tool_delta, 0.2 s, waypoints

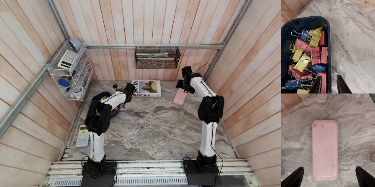R 362 750 659, 23 89 40, 88 -1 -48, 88. L -183 782 574, -51 72 47, 77 15 62, 24. Camera 883, 0 78 63, 100 0 0

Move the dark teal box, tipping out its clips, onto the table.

R500500500500500500501 L498503517501500499497
